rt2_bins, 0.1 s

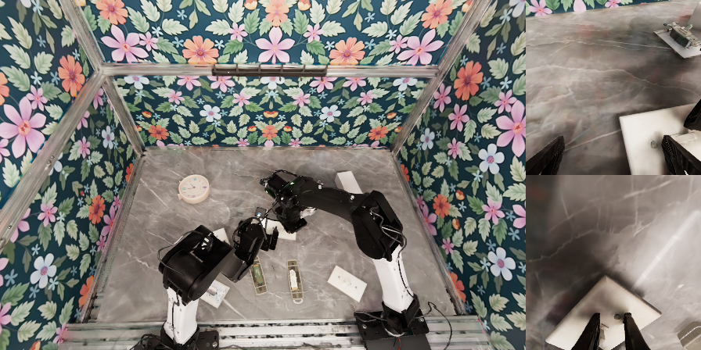R 326 -46 39, 0 0 -100, -90 -43 0, 22. L 347 43 37, 79 -38 -48, -42 -91 1, 91. Camera -108 106 923, 61 -8 -79, -11 -99 2

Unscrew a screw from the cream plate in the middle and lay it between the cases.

0 127 127 128 128 129 128 243 128 128 128 128 128 128 0
